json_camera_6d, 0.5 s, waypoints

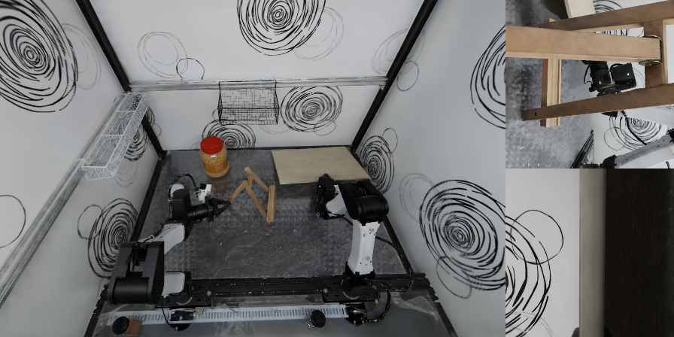R 365 40 1041, 32 -58 75, 2 80 60, 8. L -100 143 837, 90 -18 41, 22 -62 -75, 0. Camera 895, -1 -64 -77
{"right": {"position": [0.365, 0.040, 1.041], "rotation": [0.949, 0.172, -0.266, 0.023, 0.799, 0.600], "gripper": 0.008}, "left": {"position": [-0.100, 0.143, 0.837], "rotation": [-0.390, -0.762, 0.517, 0.216, -0.621, -0.753], "gripper": 0.000}}

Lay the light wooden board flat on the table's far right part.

{"right": {"position": [0.369, 0.051, 1.053], "rotation": [0.938, 0.204, -0.281, 0.012, 0.790, 0.613], "gripper": 0.000}, "left": {"position": [-0.100, 0.143, 0.836], "rotation": [-0.390, -0.764, 0.514, 0.217, -0.619, -0.755], "gripper": 0.000}}
